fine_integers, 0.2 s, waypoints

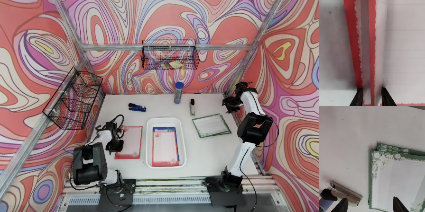R 457 -417 137, 28 8 -96, -93 -24 -30, 59. L 209 341 16, 1 0 -100, -1 -100 0, 24. Camera -123 64 882, 64 0 -77, -1 -100 0
45689,-41713,13717,-22831,17681,-2565,5886,20914,34075,1648,31376,-181,134,2422

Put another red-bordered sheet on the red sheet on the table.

45685,-41719,13729,-22836,17677,-2571,5894,20623,34915,2142,31425,-169,-17,3114
